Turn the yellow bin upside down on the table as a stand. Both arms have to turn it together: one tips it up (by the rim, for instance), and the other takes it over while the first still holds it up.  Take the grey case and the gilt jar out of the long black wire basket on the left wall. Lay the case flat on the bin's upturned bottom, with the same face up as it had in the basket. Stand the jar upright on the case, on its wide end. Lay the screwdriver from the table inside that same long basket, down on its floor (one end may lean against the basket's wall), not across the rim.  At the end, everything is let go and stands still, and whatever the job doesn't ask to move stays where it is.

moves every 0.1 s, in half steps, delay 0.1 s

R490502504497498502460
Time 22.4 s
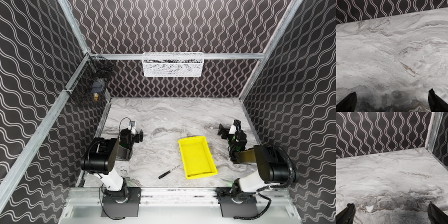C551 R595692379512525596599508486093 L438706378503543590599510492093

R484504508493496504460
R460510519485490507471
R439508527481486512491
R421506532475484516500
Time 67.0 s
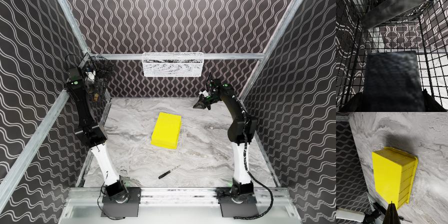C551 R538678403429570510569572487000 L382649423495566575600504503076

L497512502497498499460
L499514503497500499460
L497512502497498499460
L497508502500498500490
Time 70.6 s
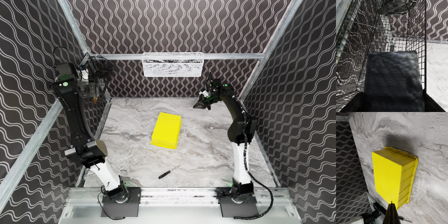C551 R538678403429570510569572487000 L394625387481569570598509518074

L589460458517512489490
L597462469520518490490
L599462477521520492490
L599460484523522492490
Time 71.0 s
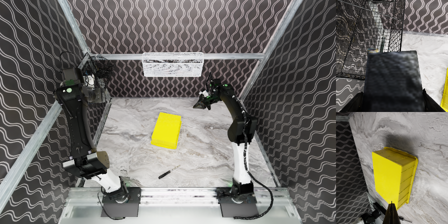C551 R538678403429570510569572487000 L406627379487572568599504515074

L602458490525524494490
L572454494525518494490
L567462509523516495490
L571470522523514495490
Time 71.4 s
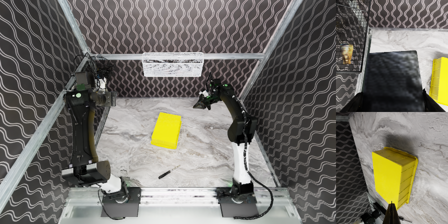C551 R538678403429570510569572487000 L419628376495572570600502505074

L581480527521516496490
L580486532521514496490
L570484539522508498490
L566486544522506498490
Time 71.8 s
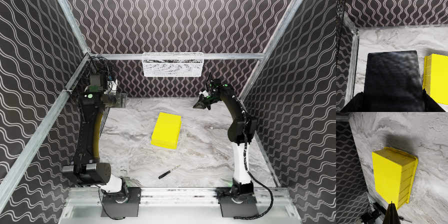C551 R538678403429570510569572487000 L431635380502573568600501496074

L545474538524504497490
L544484539523504495490
L550498542520504494490
L566512544517506496490
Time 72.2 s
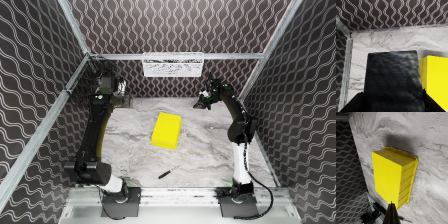C551 R538678403429570510569572487000 L438639383503572569600502494074

L555498538518506495490
L551500536518504495490
L552504533520504494490
L564514533518506495490
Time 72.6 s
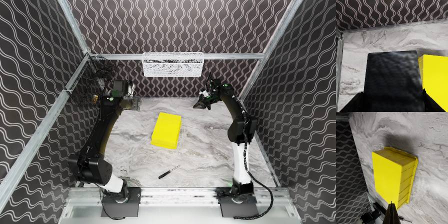C551 R538678403429570510569572487000 L446647386504573568599503490074

L554500530519506493490
L554498530519504493490
L556502528521504492490
L570516524519506493490
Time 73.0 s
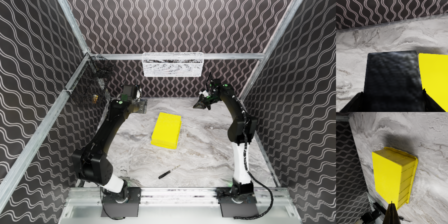C551 R538678403429570510569572487000 L454655388506573568599505487074

L556506521516504492490
L553504521518504491490
L557504518521504492490
L570516513519506493490
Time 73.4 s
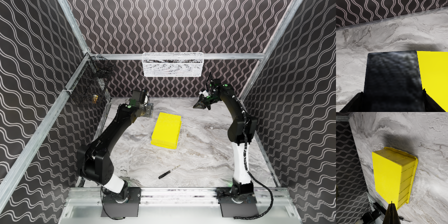C551 R538678403429570510569572487000 L462664387507573568598506483074

L559500515518504491490
L556498514520504490490
L559502510520504490490
L569518501518506491490
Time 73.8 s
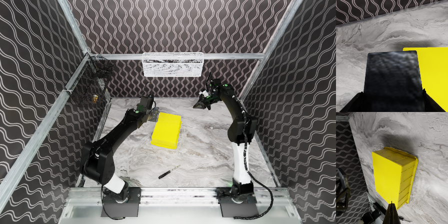C551 R538678403429570510569572487000 L470671386509573568598507480074

L560502505517504489490
L555502505517504489490
L555504501519502488490
L566518491517504489490
